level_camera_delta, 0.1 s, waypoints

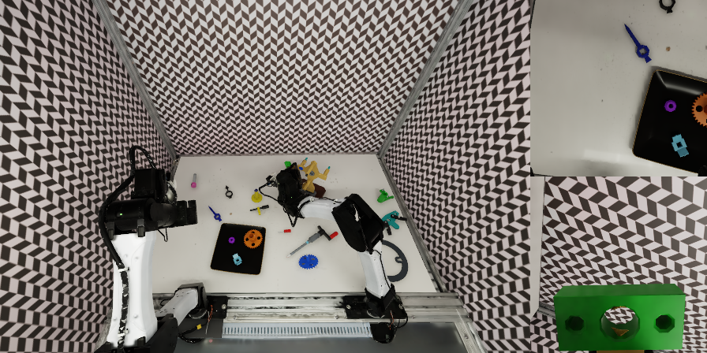R 119 709 621, 31 11 94, -36 -90 22, 20. L -271 575 317, -6 88 47, 99 -1 15, 92. Camera 881, -1 78 63, 100 2 0

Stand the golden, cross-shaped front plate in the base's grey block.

R500508500499500500480 L500500501500501500500
